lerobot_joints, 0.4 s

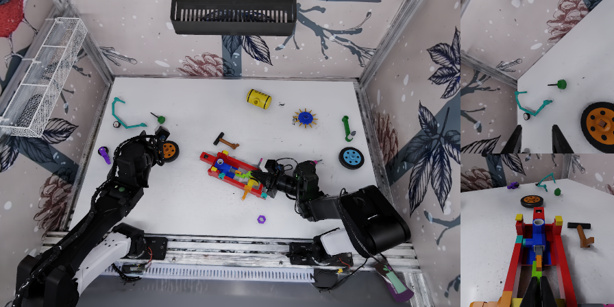R joints 22 85 10 55 -42 -13, 241 -84 90, 39 89 -25, 91 -41 0, 6. L joints -18 51 26 4 -23 39, 319 270 192, 94 12 -31, -14 -69 -70, 28. Camera -100 -22 908, 45 3 -89, 4 -100 -1
{"right_j1.pos": 22.2, "right_j2.pos": 85.2, "right_j3.pos": 10.3, "right_j4.pos": 54.5, "right_j5.pos": -41.6, "right_j6.pos": -13.3, "right_grip.pos": 6, "left_j1.pos": -18.1, "left_j2.pos": 50.6, "left_j3.pos": 26.0, "left_j4.pos": 4.4, "left_j5.pos": -23.3, "left_j6.pos": 38.6, "left_grip.pos": 30}

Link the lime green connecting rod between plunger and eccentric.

{"right_j1.pos": 21.3, "right_j2.pos": 89.0, "right_j3.pos": 8.3, "right_j4.pos": 63.1, "right_j5.pos": -43.0, "right_j6.pos": -12.1, "right_grip.pos": 0, "left_j1.pos": -18.1, "left_j2.pos": 50.6, "left_j3.pos": 26.0, "left_j4.pos": 4.4, "left_j5.pos": -23.3, "left_j6.pos": 38.6, "left_grip.pos": 30}
